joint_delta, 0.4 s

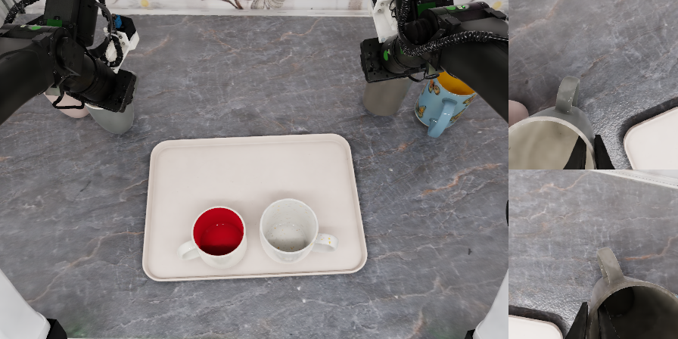R joints 11 116 95 -38 -1 -2, 501 -195 125, 50 12 -86, 23 -97 0, 10. L joints -4 108 83 -42 8 12, 441 252 101, 37 -15 -92, -33 -94 2, 9. Camera 0 2 714, 44 2 -90, 2 -100 -1

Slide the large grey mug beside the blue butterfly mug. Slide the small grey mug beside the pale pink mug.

R486475447545508518490 L516468464527500492491
